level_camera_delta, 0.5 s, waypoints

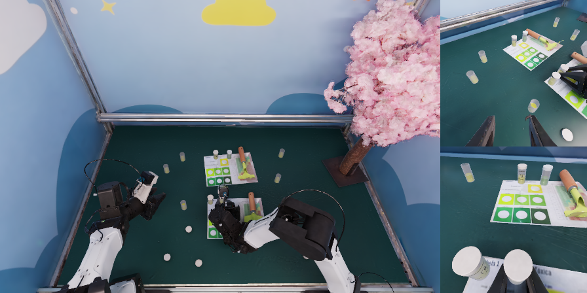R 17 874 466, -16 41 90, 99 1 17, 20. L -199 756 429, 51 47 72, 82 -1 -57, 38. Camera 895, 1 76 65, 100 -1 0

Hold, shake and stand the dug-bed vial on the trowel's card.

R503500496500501499513 L500509493495500502501
